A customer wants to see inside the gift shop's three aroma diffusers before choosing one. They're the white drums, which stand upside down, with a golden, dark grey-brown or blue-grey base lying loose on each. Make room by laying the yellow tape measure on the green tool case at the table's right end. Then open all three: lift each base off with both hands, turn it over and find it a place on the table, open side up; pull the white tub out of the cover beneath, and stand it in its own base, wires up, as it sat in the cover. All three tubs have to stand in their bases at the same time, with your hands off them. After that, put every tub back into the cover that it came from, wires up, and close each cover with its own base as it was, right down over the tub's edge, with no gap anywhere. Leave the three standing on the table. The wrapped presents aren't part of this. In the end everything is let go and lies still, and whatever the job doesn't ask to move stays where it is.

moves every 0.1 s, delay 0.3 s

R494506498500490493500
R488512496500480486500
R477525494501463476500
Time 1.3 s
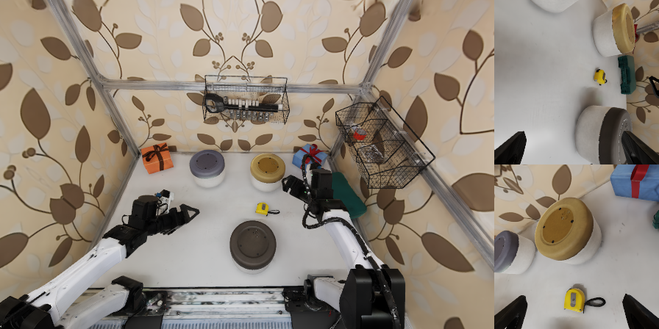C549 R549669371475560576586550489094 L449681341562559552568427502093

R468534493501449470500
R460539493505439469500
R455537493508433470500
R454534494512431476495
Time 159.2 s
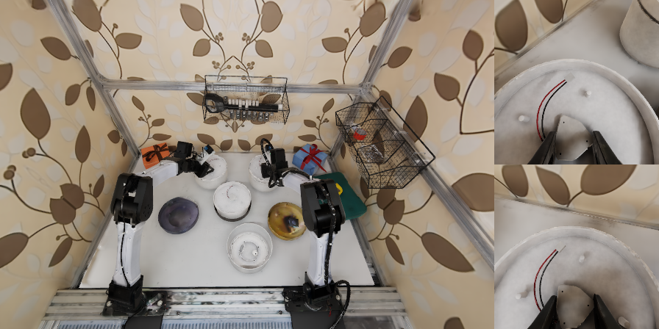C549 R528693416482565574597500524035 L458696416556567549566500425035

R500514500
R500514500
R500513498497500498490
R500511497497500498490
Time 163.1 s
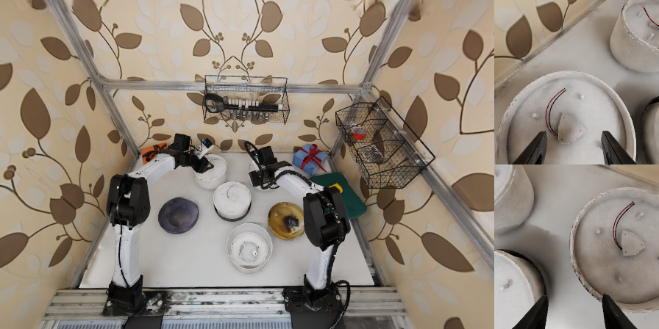C549 R513688391480585549591498541053 L458685414555569547565500424053

R456483477502490502500 L498480502503500499500
R474491494504496503500 L498481502503500499500
R485496504504500504500 L499483502503500499500
R492496510505502504500 L499489501
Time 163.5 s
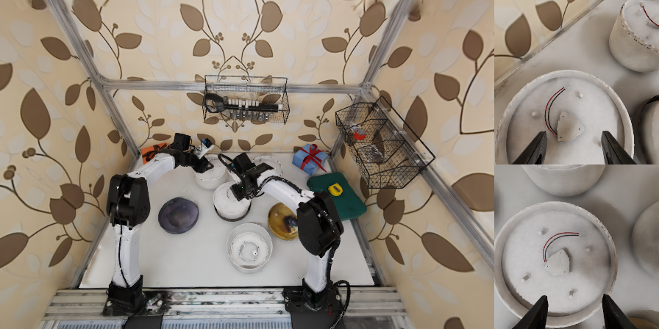C549 R494686371477592533580499560053 L457685414555569547565499424053

R493495511505502504500 L500496500
R492493512505501504500 L500502499
R491491513506501505500 L500504499
R491491513506501505500 L501504499
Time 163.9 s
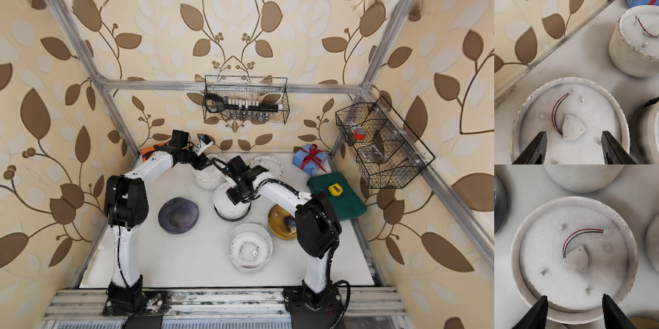C549 R492687368477592531578499562053 L457680415555567549566501425053

R491491513506502505500 L501504499
R492492512505501504500 L501504499
R494494509504501503500 L501504499
R496495506503501502500 L501504499
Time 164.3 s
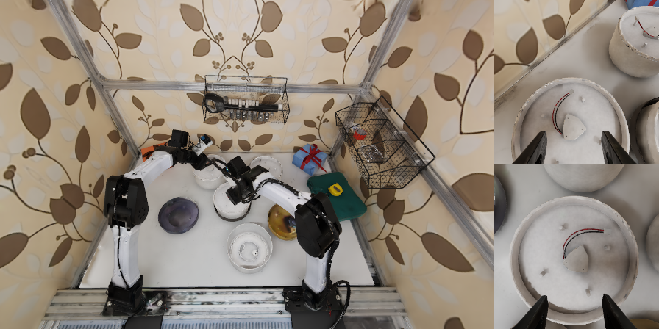C549 R491687368477592531578499562053 L457680415555567549566501425053

R497496504 L501504500
R498497503 L500504500
R499498501 L500504500
L500504500
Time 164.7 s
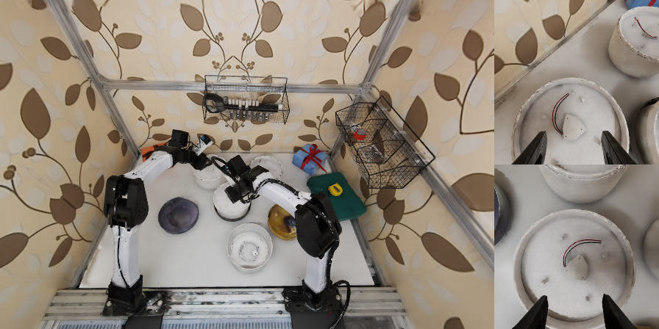C549 R490686370474590535579499561053 L457680414556567549566501424053

L500504500
L500504500
L500503500
L500503500
L500503500
L500503500
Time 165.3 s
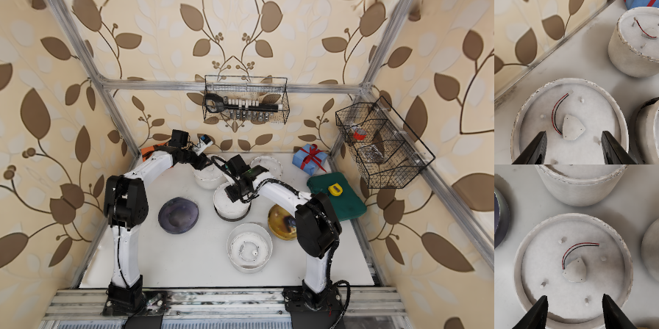C549 R489685371474590536579499561053 L457680414556567549565501424053

L500503500
L500503500
L500503500
L500503500
L500503500
L500503500
R498504503500499500500 L500503500
R495506506501498501500 L500503500
R492515510501497501500 L500503500
R489522512502496502500 L500503500
R491525511502497501500 L500503500
R493525509 L500502500
R497525504
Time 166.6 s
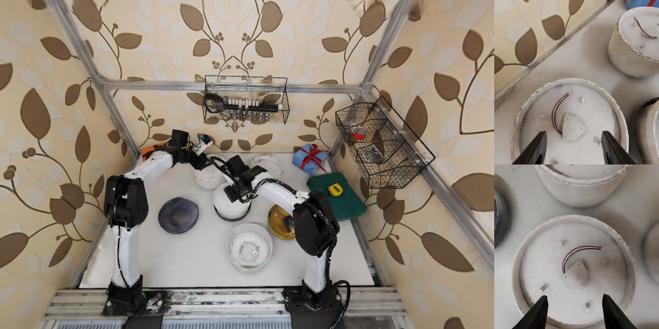C549 R488688372474590536579499561053 L457680414556567549565501424053

R499525502499498500500
R501521499
R501518499498499499500
R502513498
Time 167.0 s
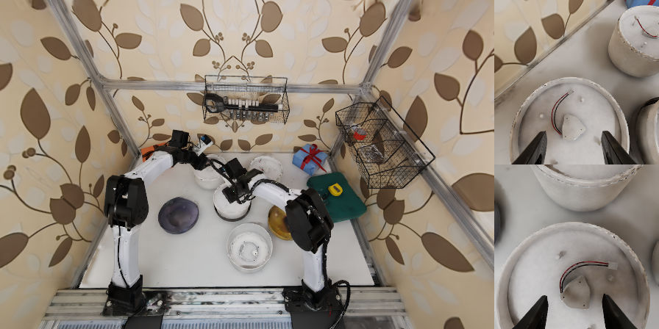C549 R486694375473589537579498562053 L457680414556567549565501424053

R502511498
R502509498
R502508498
R502508498
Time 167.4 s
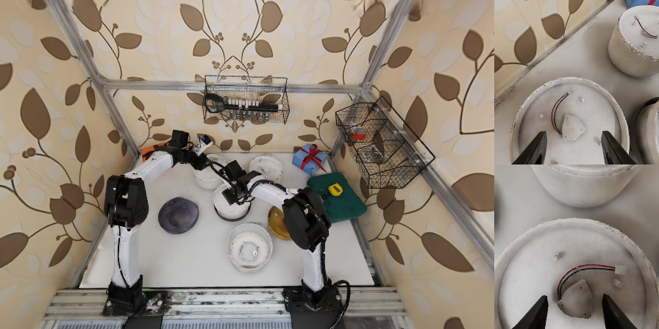C549 R486697375473589536578498562053 L457680414556567549565501424053

R502508498
R502508498
R502506498
R501504499
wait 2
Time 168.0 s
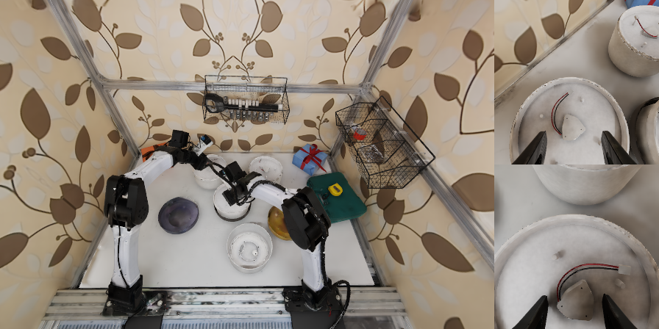C549 R486698375474590536578498562053 L457680414556567549565501424053

hold
hold
hold
R500500500500500500466
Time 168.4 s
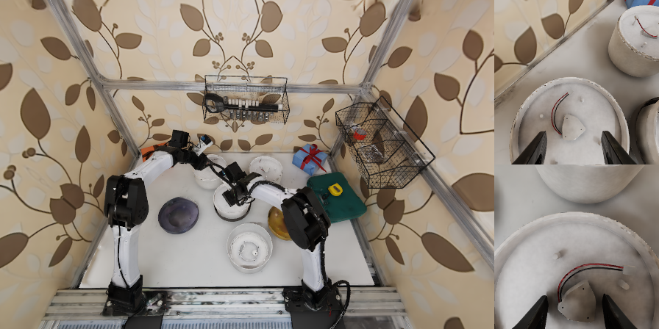C549 R486699374473590535578499563053 L457680414556567549565501424053

R500500500500500500466
R500500500500500500482
R500500500500500500486
R500500500500500500486
R500500500500500500486
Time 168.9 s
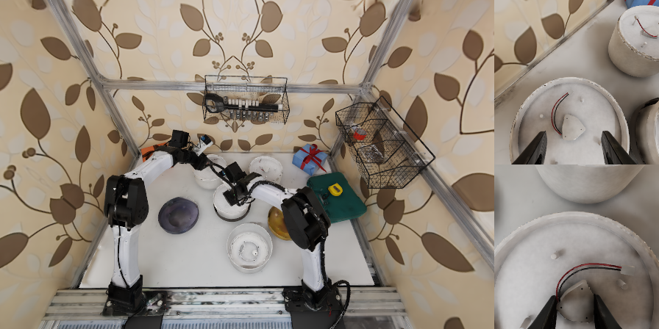C549 R486699374473590535578499563035 L457680414556567549565501424053

R500497500
R500493501501500501490
R500485500502500502490
R500477500503500503490
R502464497503500502490
R503451495502500502490
R503434495502500501490
R501420499503500502490
R500413498504499503490
R503414493505498504490
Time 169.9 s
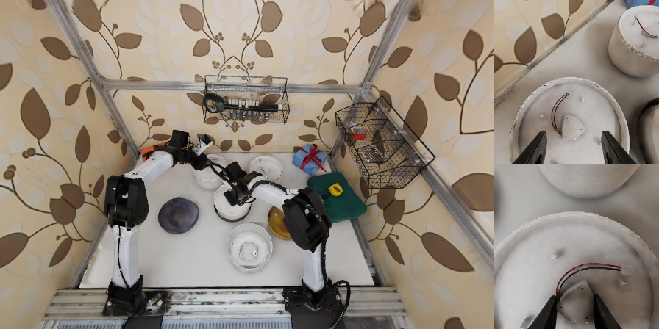C549 R487696373475591533578499563035 L457680414556567549565501424053

R511437470503496502490
R518458449501494501490
R524475432498492498490
R524483425497491497490
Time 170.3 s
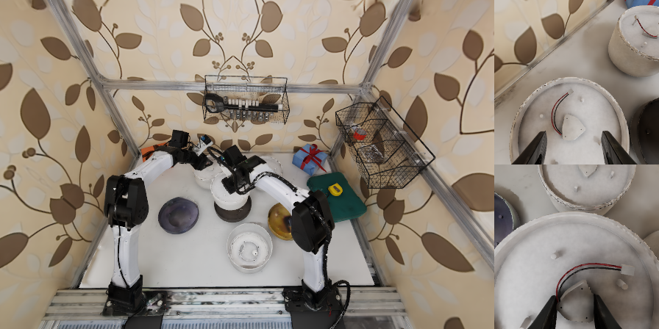C549 R486676375472589536577499563035 L457680414556567549565501424053

R523486427497491497490
R525488429497492497490
R525488431497493497490
R526488432498493498490
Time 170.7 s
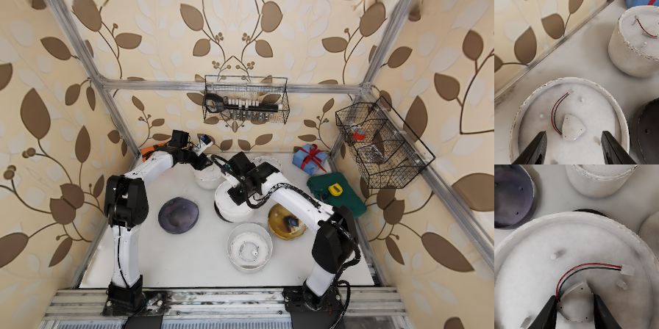C549 R492671358472591532573499568035 L457680414556567549565501424053

R523492437499493499490
R520495442500494499490
R512503464501497501490
R505510483
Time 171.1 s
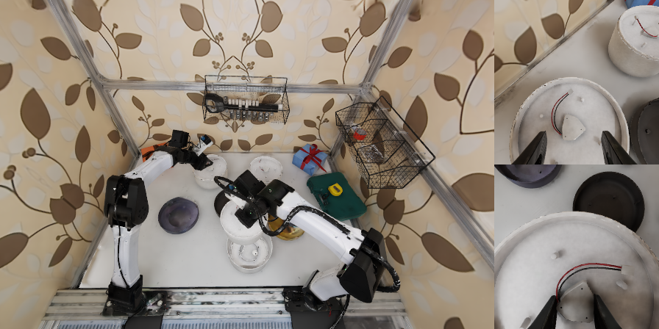C549 R500670333472593524564499576035 L457680414556567549565501424053

R504511497502502501490
R502506501502502501490
R500497503503502502490
R499492504504502503490
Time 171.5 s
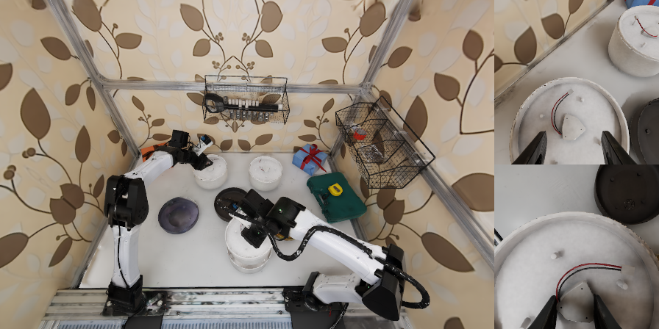C549 R505673320473594520559500580035 L457680414556567549565501424053

R499492503504502503490
R500492503504502503490
R501492502503502502490
R501491502503502502490
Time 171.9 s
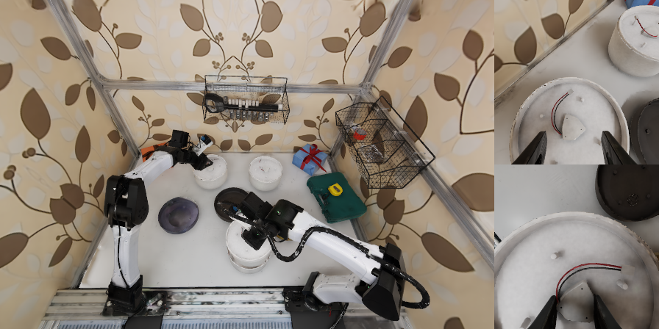C549 R505676320473594520560500580035 L457680414556567549565501424053

R500492502503501502490
R500493502502501502490
R499495501
R499497501
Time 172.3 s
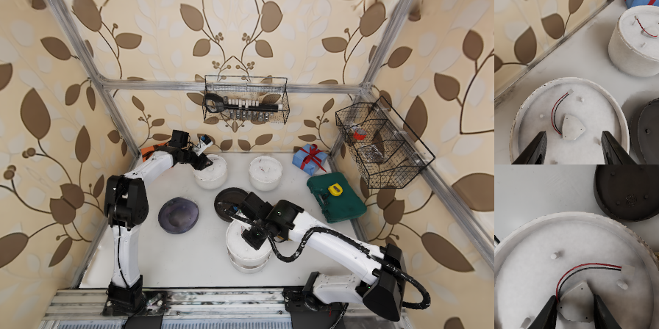C549 R505675321473594521560499580035 L457680414556567549565501424053

R498497501
R498497501
R498497501
R499498501
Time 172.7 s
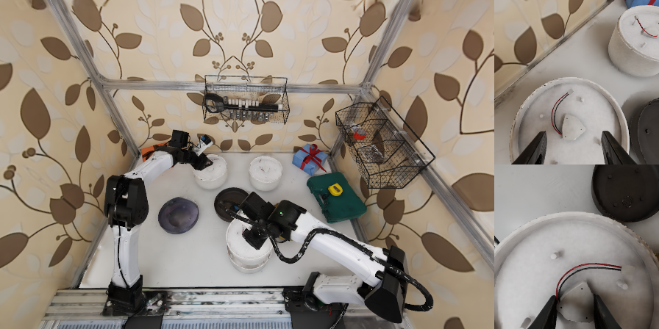C549 R505674321472594522561499579035 L457680414556567549565501424053

hold
hold
hold
R498505501501500501490
R496510503502500502490
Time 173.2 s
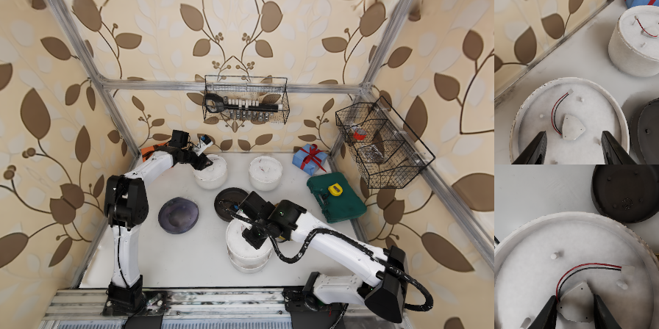C549 R505674321472593523561499579035 L457680414556567549565501424053

R496517503502500502490
R499525501
R502530499
R503532498
R504531497
R505529497
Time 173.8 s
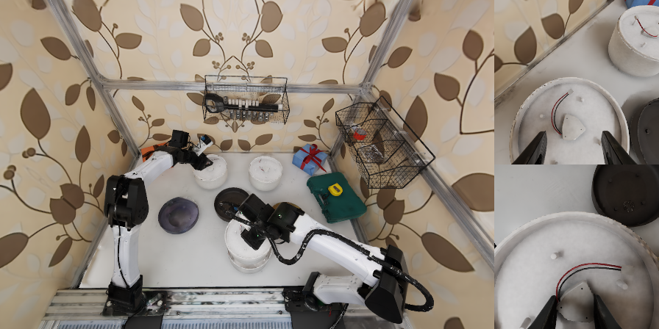C549 R504677322470592524561499579035 L457680414556567549565501424053

R505525497
R505522498
R503520499
R501518500
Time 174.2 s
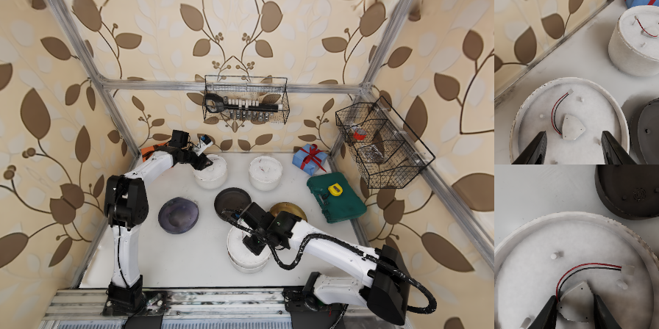C549 R505687320471593523561499579035 L457680414556567549565501424053

R497515503501500501490
R493512507503500503490
R494515506503500504490
R496518504504500504490
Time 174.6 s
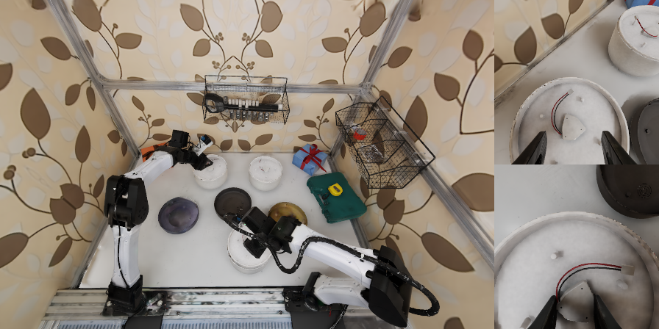C549 R505691320469592525561499579035 L457680414556567549565501424053

R501520500502500502490
R505519498500500500490
R506518496
R506515496
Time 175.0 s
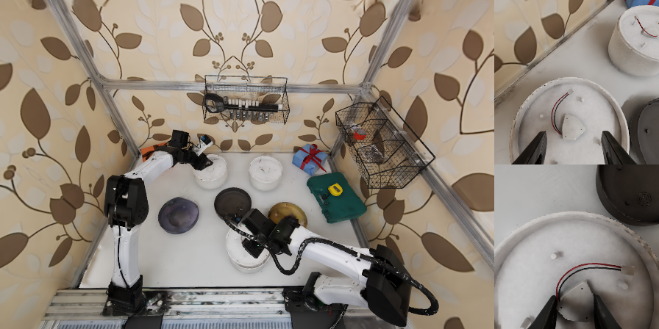C549 R503693322465589528561499579035 L457680414556567549565501424053

R504510497
R504510497
R504510497
R504510497
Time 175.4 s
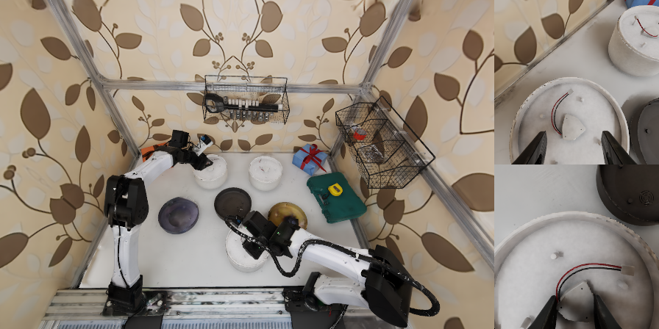C549 R504695322464589529561499579035 L457680414556567549565501424053

R504509497
R503507497
R503505498
R503505498
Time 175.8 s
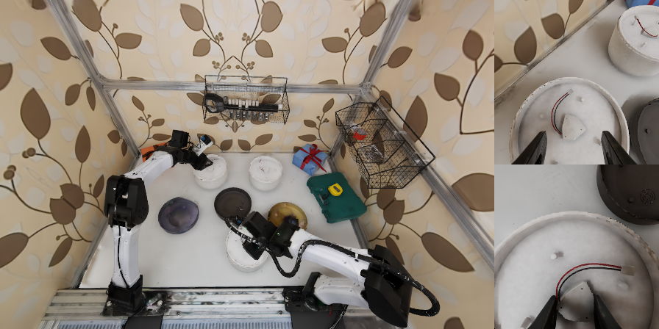C549 R504696322464589529561499579035 L457680414556567549565501424053

R503505498
R503504498
R503504498
R503504498
R503504498
R503504497
R505504497 L490504490494494502500
R507505496 L480508479487488503500
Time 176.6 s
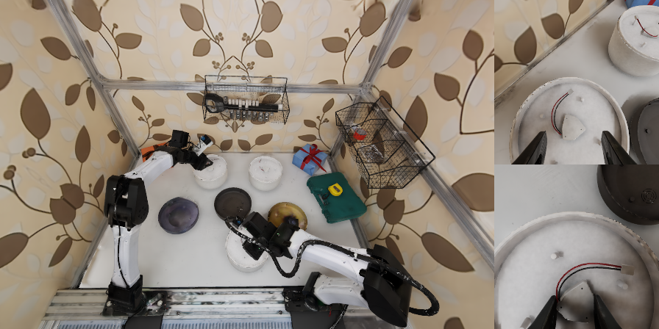C549 R504697322464589529561499579035 L457680414556567549565501424053

R509506495 L461510457478479507494
R512505493 L444503440472471510494
R514505493498500497490 L433492431472467512492
R517505492498500497490 L430488430474465513495
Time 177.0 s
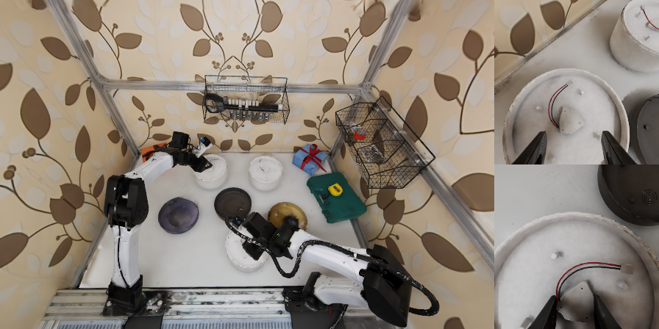C549 R504697322464588529561499579035 L455685411552572545569496428052

R517506492497500496490 L431500428474466514493
R517506492497501496490 L432514427472466515495
R514505493497501495490 L434525428472468515493
R514505494497502495490 L435528429474469516495
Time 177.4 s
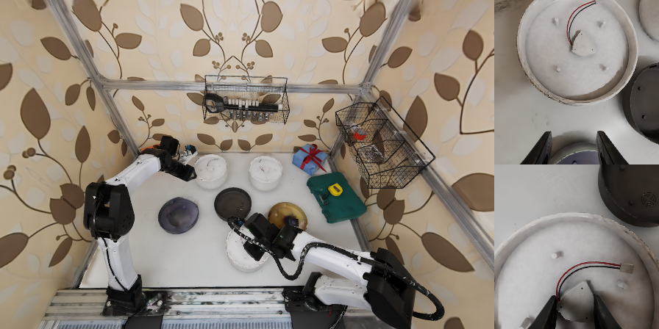C549 R504697321461587530560499580035 L437685392532588536588487453043

R513505494497502495520 L442526436478474515494
R513505494497502495520 L449523444482478513500
R515501492496502494515 L464514460488484510500
R516498487494500493500 L476509471492489507500
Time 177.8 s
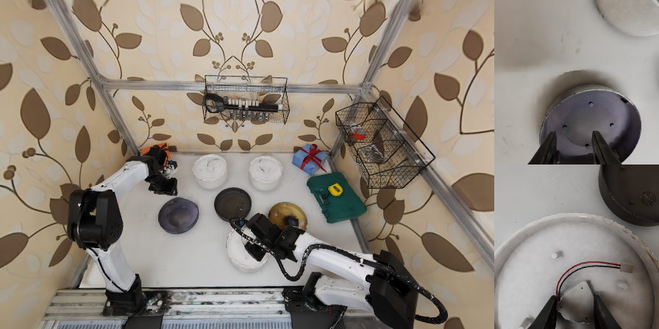C549 R505697321461587530559499581037 L419694372511598515598491485034

R516484487494500493500 L487500483496494505500
R515471487494500493500 L493495489499497503500
R508460492497500496500 L494494491499498503500
R499449500501500502500 L495494491499498502500
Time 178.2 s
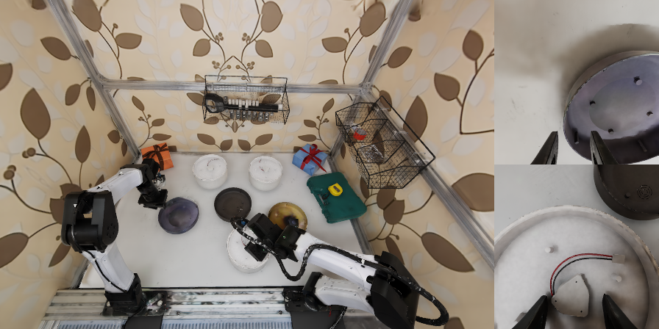C549 R508697321464589529561499579054 L409701361503600502600497501032

R495454504504500505500 L495494491499498502500
R494462505504500506500 L495493491499498502500
R495474503503500504500 L496494492
R495479503503500504500 L497496494
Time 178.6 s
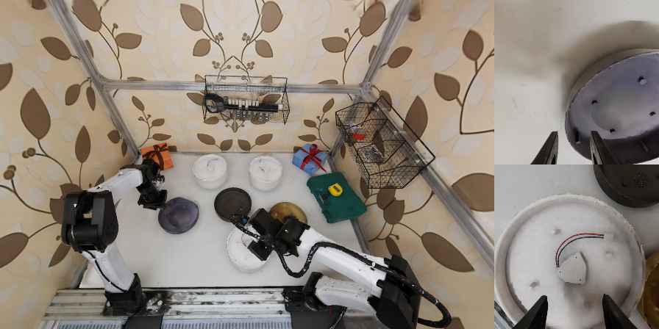C549 R510689319470592525561499579054 L409701360502600502600498502032

R494481504503500504500 L498499496
R494482504503500505500 L499501497
R493482504504500505500
R493482505504500505500
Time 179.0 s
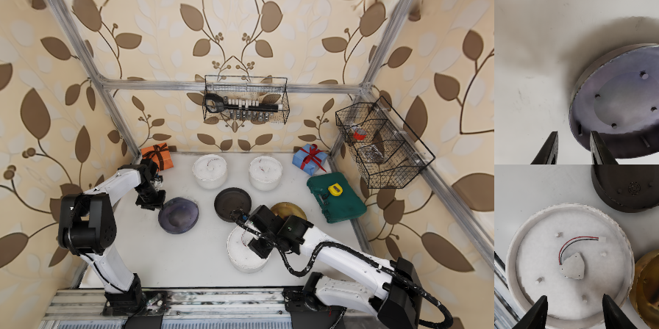C549 R510685319469592525561499579054 L407699359501600502600499503032

R494484504504500505500
R496489503503500503500
R498494501
hold
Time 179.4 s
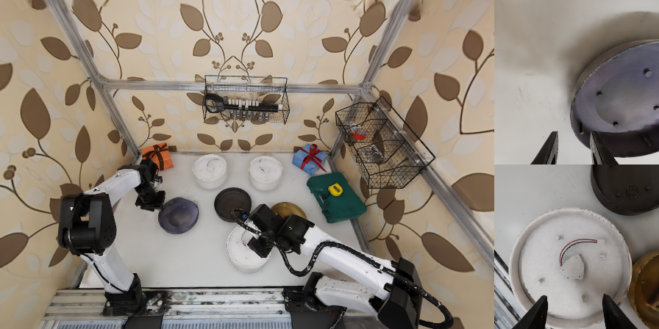C549 R510683319468591526561499579054 L407699358500600501600500504032

hold
hold
hold
L499505504502500500500
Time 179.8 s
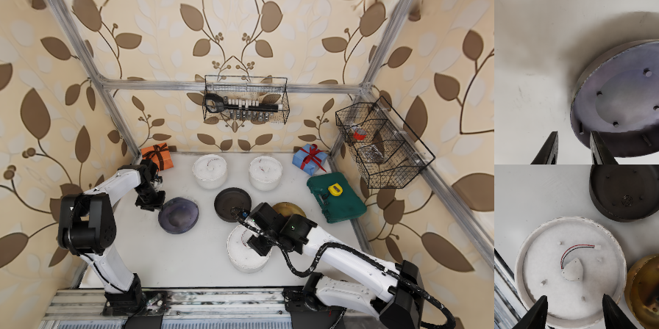C549 R509681320465589528561499579054 L407699358500600501600500504032

L499509506504500500500
L498519505504500500500
L497525505503501500500
L497525504502501500495
L498523504501501500495
L500520503
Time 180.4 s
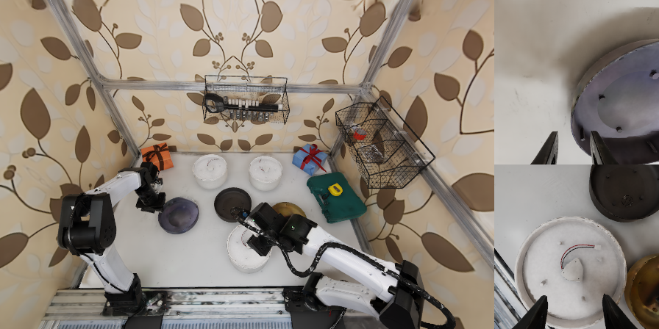C549 R509681320465589528561499579054 L407703357500600502600499504032

L500518500498501500500
L500515500
L500512501
L500511501
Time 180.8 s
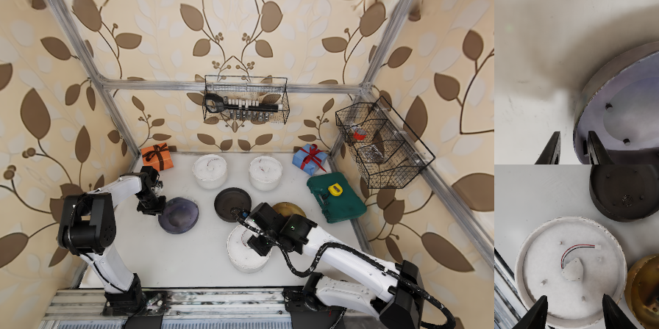C549 R509681320465590528561499580054 L406707357500600503600499505027

L500510500
L500510500
L500510500
L500508500
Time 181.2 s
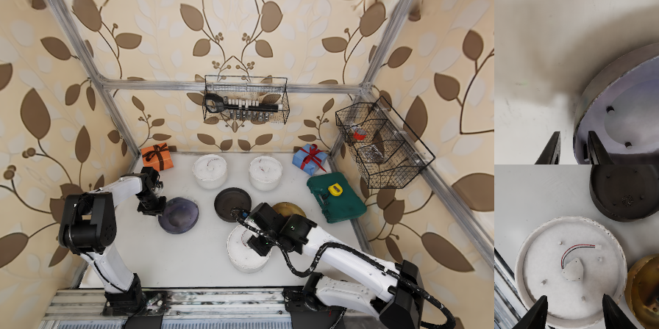C549 R509681320465590528561499580054 L406708357500600503600499505027

L500504500
hold
hold
hold
